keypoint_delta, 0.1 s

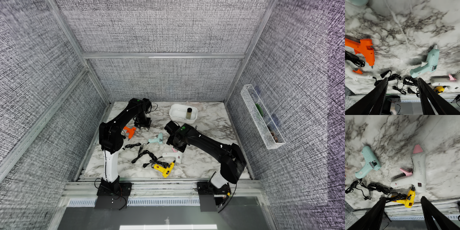R 18 754 348, -16 98 15, 88 21 -42, 67. L -206 764 496, -1 100 -5, 99 1 -11, 62. Camera 887, 0 78 63, 100 0 0

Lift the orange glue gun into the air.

R467528451536522480534489451 L432499497494500494509502524
